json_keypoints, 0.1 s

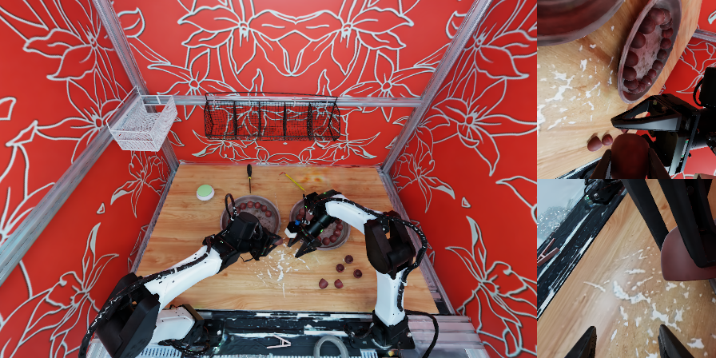R 243 -36 96, -49 64 -59, 87 45 -23, 47. L 257 33 135, 36 -73 -59, 50 -38 78, 29. Camera -92 60 861, 66 0 -75, 1 -100 1
{"right": {"points": [301.9, -113.0, 167.0, 214.3, -50.6, 104.1, 272.6, -20.6, 88.6]}, "left": {"points": [214.1, 120.4, 205.6, 269.1, 23.8, 154.1, 244.5, 42.6, 116.1]}}

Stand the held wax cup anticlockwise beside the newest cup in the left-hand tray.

{"right": {"points": [274.7, -133.8, 197.6, 196.8, -79.0, 118.4, 250.2, -49.0, 110.7]}, "left": {"points": [227.4, 146.0, 212.3, 282.6, 64.9, 139.9, 255.3, 83.1, 111.6]}}
